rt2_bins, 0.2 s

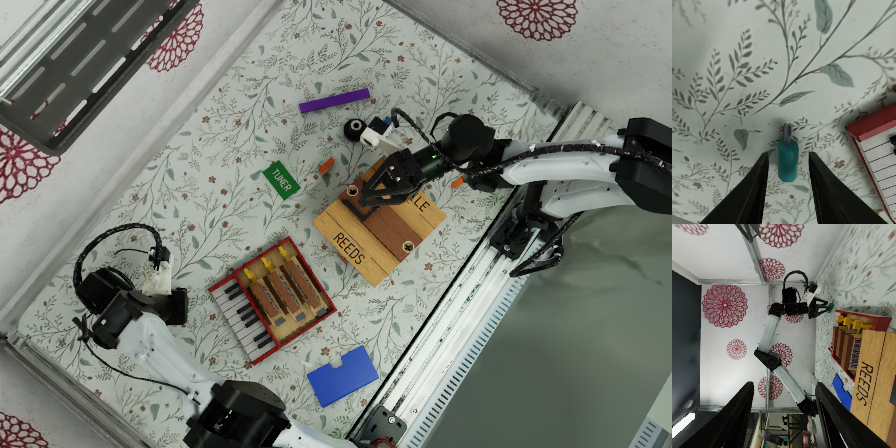R 289 -82 235, 43 90 1, 1 1 -100, 61. L 498 292 37, 8 -11 -99, -79 -61 0, 41. Camera 219 106 985, 11 -15 -98, -81 -59 0

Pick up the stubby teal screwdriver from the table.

0 128 128 128 128 128 128 84 129 128 123 128 128 128 145
